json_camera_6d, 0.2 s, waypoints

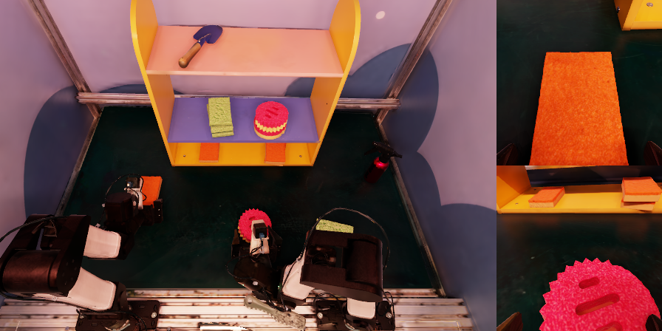R 13 198 852, -17 -61 78, 98 -7 16, 97. L -332 118 922, -1 -32 95, 100 2 2, 97. Camera 857, 3 -57 -82
{"right": {"position": [0.013, 0.198, 0.852], "rotation": [0.043, -0.791, -0.611, 0.984, -0.071, 0.161], "gripper": 0.097}, "left": {"position": [-0.332, 0.118, 0.922], "rotation": [0.023, -0.947, -0.322, 1.000, 0.018, 0.018], "gripper": 0.097}}

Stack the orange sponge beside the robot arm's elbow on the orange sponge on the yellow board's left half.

{"right": {"position": [0.022, 0.216, 0.878], "rotation": [-0.032, -0.829, -0.559, 0.984, -0.124, 0.127], "gripper": 0.098}, "left": {"position": [-0.333, 0.124, 0.929], "rotation": [0.023, -0.952, -0.306, 1.000, 0.018, 0.018], "gripper": 0.098}}
